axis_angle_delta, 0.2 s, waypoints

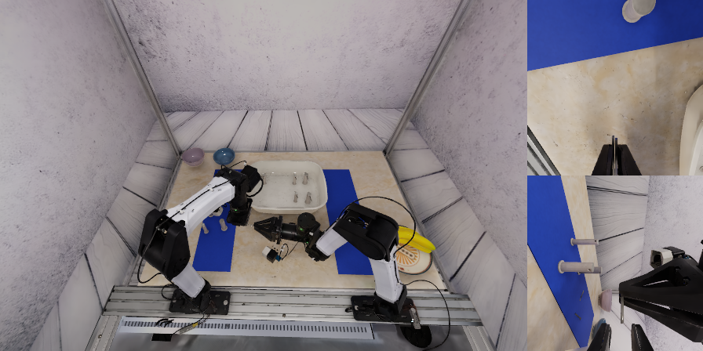R 230 115 126, 17 98 -2, 2 2 100, 14. L 241 171 136, 0 -1 -100, 98 -17 0, 4. Camera -157 50 862, 65 6 -76, 4 -100 -4

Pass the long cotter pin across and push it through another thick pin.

right position: 0.2 1.2 -0.1; rotation: -0.85 0.21 0.49 1.0; gripper: 1.4
left position: 0.0 0.0 0.0; rotation: 0.63 0.65 -0.43 0.3; gripper: 0.0
